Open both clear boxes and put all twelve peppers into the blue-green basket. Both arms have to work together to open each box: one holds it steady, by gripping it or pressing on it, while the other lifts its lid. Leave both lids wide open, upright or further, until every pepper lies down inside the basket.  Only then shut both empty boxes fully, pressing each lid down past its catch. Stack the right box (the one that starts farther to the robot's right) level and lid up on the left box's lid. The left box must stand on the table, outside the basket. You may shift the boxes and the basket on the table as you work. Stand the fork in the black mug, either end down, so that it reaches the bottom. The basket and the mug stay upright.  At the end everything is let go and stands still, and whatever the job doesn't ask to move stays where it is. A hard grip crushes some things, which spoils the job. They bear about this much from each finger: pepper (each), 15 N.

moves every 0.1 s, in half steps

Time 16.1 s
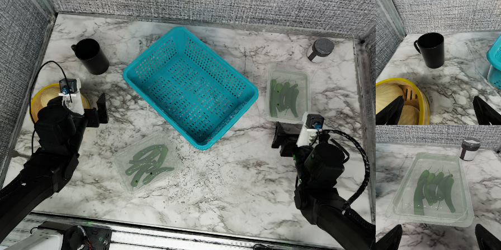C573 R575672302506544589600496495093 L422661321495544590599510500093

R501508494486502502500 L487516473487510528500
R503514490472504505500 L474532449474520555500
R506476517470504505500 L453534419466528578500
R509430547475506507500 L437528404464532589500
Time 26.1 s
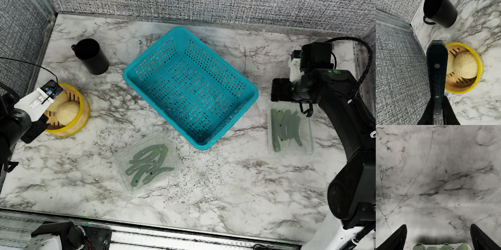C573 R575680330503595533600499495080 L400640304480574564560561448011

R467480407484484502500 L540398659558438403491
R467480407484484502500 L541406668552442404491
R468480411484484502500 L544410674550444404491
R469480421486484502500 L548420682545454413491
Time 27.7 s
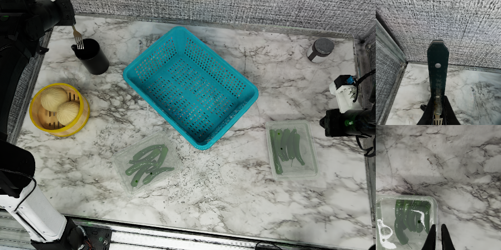C573 R593663297488595528599511506003 L414631374498559581600501502011

R530586394464498534494 L509460523518502498491
R493586422465494530500 L508462521518502498491
R477580442469494528500 L508472517514502498491
R471544461480494520500 L505486511510500499491
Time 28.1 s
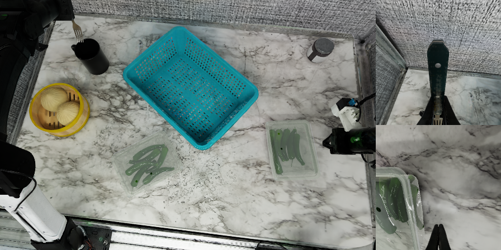C573 R597675288478596514598522502000 L414627376499554584600501501011

R475514475489494513500 L505494508
R478500480493496511500
R480498480495496511500 L498506500
R480498480493498511500 L498508498
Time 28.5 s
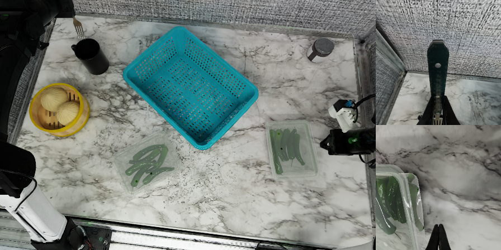C573 R596677287476596512597524503000 L415625377499551586600500501011

R480498480493496509500 L498510498
R482498480493498509500 L496510496
R488498483495498507500 L496510498
R493500489 L498510498
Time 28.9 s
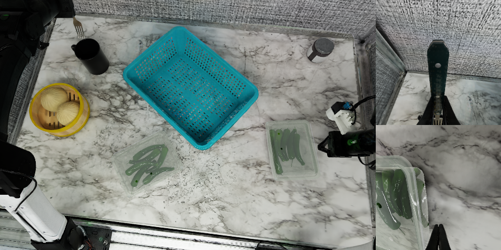C573 R594677285472595509596528503000 L415625377499551586600500501011

R496498496 L498508498
L498508498
L498510498
L498508498
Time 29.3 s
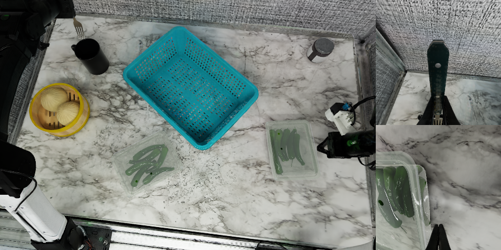C573 R593677284471595509596529503000 L415626377499551586600500501011

L500506498
hold
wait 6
L498494504508500499491
L499488508516500500491
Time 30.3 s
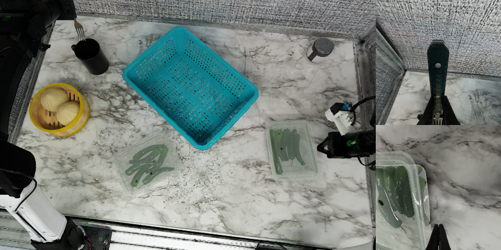C573 R593677284471595509596529503000 L415629377499552585600500501011

L500498502518500500491
L500490496522500500491
L501480488528500501491
L500462486534500500491
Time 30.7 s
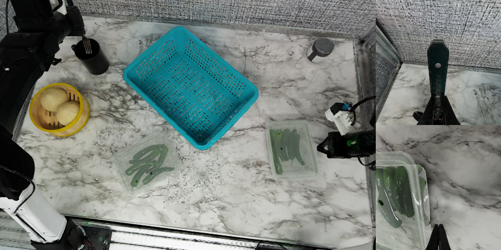C573 R593677284471595509596529503000 L415643375499554584600500501011

L500454486538500500491
L501454490538500500491
L502470486532500500491
L502486484528500501491
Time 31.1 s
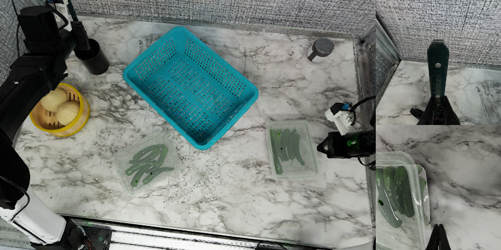C573 R593677284471595509596529503000 L415650371499549587600500501011

L502484486524500499491
L503476492524500499491
L502460500524500499491
L502464500520500500491
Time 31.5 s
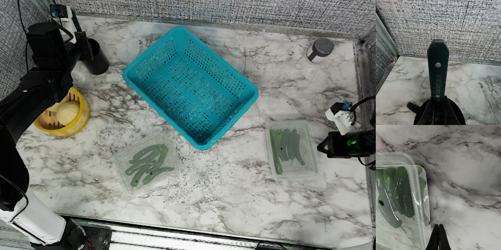C573 R593677284471595509596529504000 L415656368499546589600500501011

L502480496514500500491
L501494494508500501491
L503494494
L503496494
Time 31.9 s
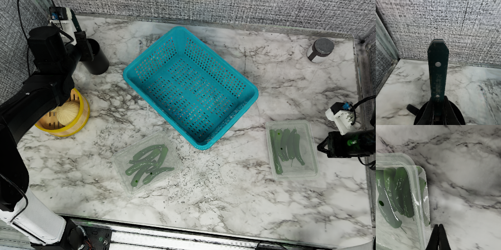C573 R593677285471595509596529504000 L415655368499541591600500501011

L503496494500500500531
L501496494500500500531
L501494494500500500522
L502490496
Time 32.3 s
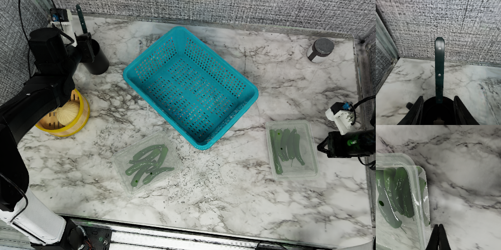C573 R593677285471595509596529504000 L415656368499542591600500501040

L502488498
L502486498
L502486498
L502486498
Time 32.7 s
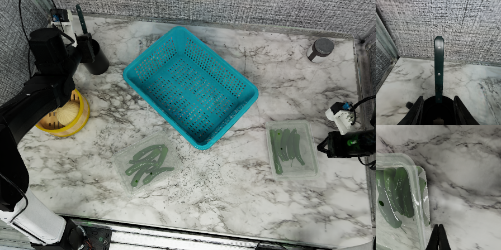C573 R593677285471595509596529504000 L415656368499542591600500501040

L500488500
L500490500
hold
hold
